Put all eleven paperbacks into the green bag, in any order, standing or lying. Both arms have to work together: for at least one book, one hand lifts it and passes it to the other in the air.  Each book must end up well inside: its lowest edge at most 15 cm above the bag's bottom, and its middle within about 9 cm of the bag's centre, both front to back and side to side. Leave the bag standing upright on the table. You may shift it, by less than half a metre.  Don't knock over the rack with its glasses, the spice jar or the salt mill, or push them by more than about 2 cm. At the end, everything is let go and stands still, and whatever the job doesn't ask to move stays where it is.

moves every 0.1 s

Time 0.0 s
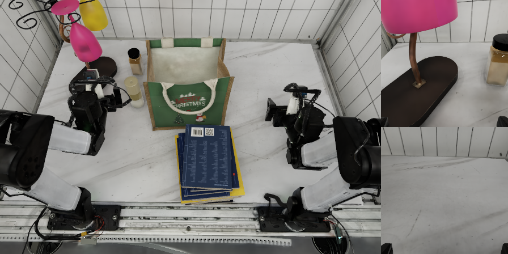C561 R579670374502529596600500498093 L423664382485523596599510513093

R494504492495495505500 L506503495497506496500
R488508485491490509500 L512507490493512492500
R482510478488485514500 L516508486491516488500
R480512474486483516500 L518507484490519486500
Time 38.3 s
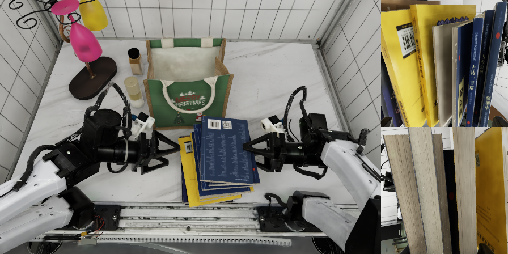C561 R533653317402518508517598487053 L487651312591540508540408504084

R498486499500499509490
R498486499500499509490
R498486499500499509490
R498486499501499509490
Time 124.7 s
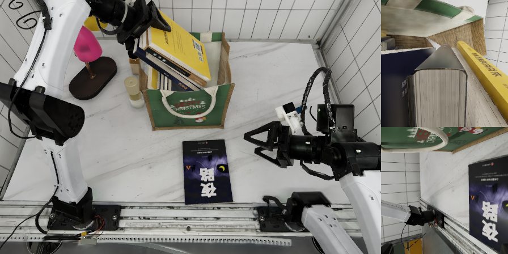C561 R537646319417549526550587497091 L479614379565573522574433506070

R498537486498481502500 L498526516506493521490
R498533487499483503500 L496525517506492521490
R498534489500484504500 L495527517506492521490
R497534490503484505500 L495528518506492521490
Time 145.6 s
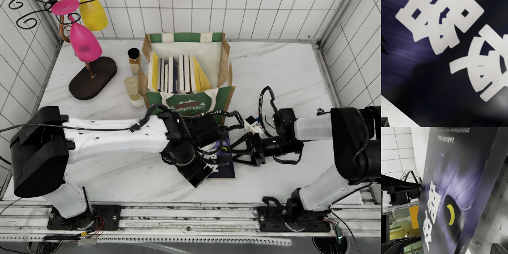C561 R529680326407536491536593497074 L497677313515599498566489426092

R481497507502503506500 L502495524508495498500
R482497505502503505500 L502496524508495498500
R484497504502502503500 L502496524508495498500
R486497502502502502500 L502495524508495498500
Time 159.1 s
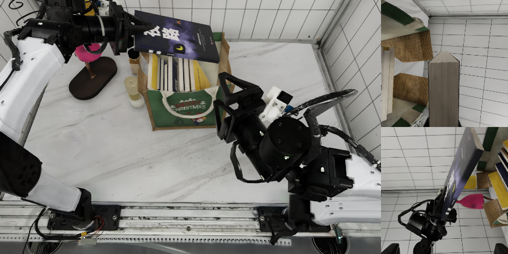C561 R513602331454503589497600494081 L475604377587531539529405509012

R515525487495491490511 L496488494503510506490
R513528488495491489506 L497487495503510505490
R507528491496493489500 L498489494503509503490
R499530495496495488500 L498487495504508501490
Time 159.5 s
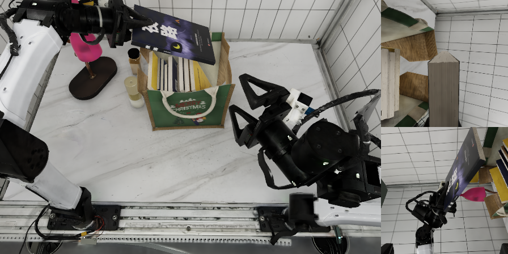C561 R521600327447502585494600494091 L474603379586538535538408508012

R492530498496497488500 L498484497505508500490
R489530500496498488500 L499481499506507499490
R491527500496499489500 L499480499506507498490
R491526501496499490500 L500481497506506498490
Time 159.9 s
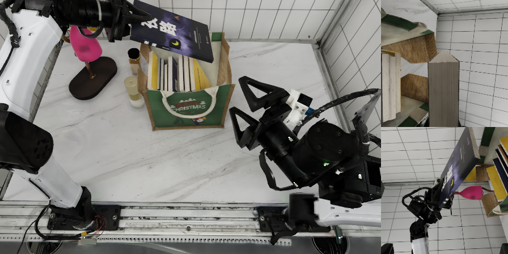C561 R521602326446504584496600493091 L474601381585540534540409506012

R492525501497499490500 L500482497506506498490
R493522501497499491500 L500481498506506498490
R496515500498499494500 L500482498506506498490
R499506500 L499484497505506497490
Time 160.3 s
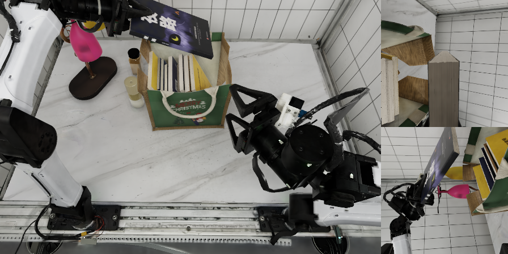C561 R519608326445511583505599490091 L474599383585540534541409504012

L499487494505506497490
L499488493504505497490
L500487493504505496490
L500487493505505496490
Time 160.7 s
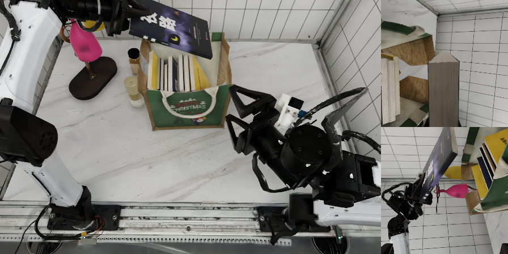C561 R519608326445511583506599490091 L474599383585540534541409504012

L500487493505505496490
R501498500 L501487493505505497490
R501498500 L502488494504504497490
L502490495504503498490
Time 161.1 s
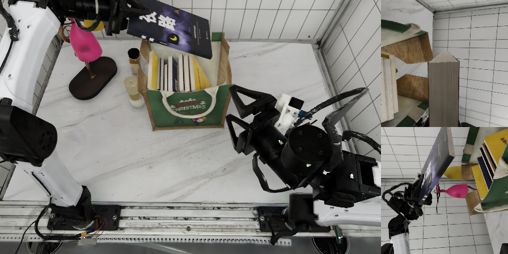C561 R519608326445511583505599490091 L474598382587538531539408501012

L501492497503502499490
L500494498
L499495498
L499498499
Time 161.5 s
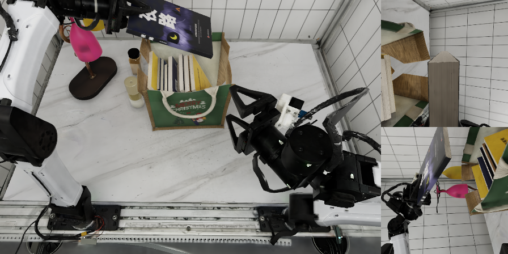C561 R519608326445511583505599490091 L474596382588536531539408498012

hold
hold
L500510499496498507490
L500521498493497515490
L504525502493497519490
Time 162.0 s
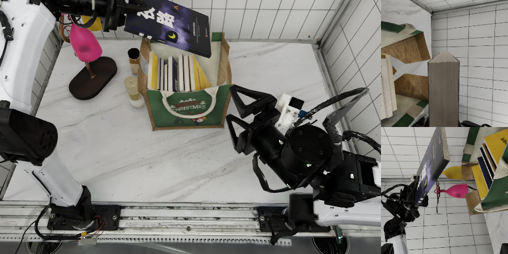C561 R519608326445511583505599490091 L473594381587538532541409497012

L508535509491497521490
L510546513490497520490
L508551514491496518490
L507553510491496519490
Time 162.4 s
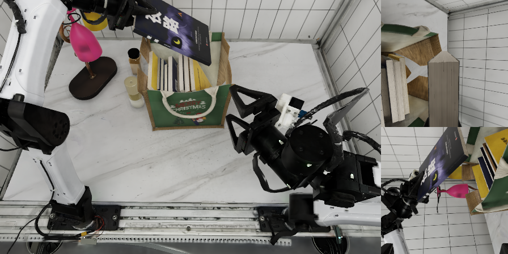C561 R519608326445511583505599490091 L476599383579552533556417498012

L508550508492496519490
L512552506492496521490
L513552506492496523490
L515548507493496523490
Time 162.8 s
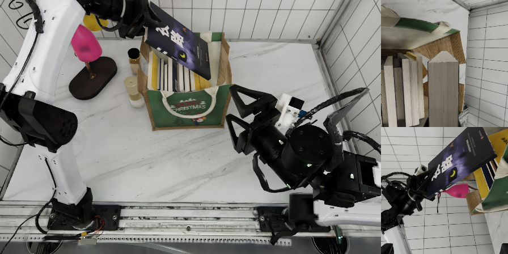C561 R519608326445511583505599490091 L480607382571563531566425501012

L516546508495496523490
L516548508495496523490
L517552507495496523490
L517554507495496522490
